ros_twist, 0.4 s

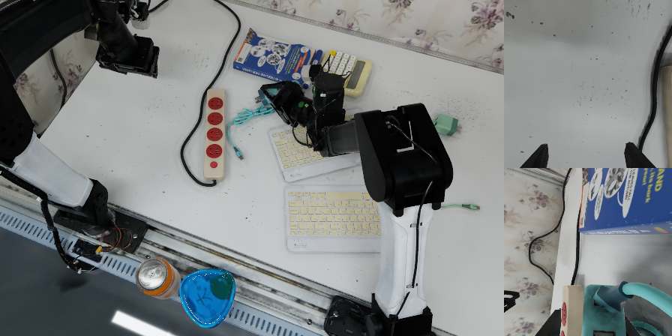R 429 67 42, 37 88 -31, 14 -38 -91, 46. L 320 339 135, 24 5 -97, 17 -99 -1, 61. Camera -82 -77 722, 41 15 -90, 35 -94 0

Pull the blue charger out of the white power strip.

right_twist: {linear: {x: -0.064, y: -0.113, z: 0.067}, angular: {x: -0.25, y: -0.12, z: 0.02}}
right_gripper: {position: 0.048}
left_twist: {linear: {x: 0.000, y: 0.002, z: 0.001}, angular: {x: 0.01, y: 0.00, z: 0.00}}
left_gripper: {position: 0.062}
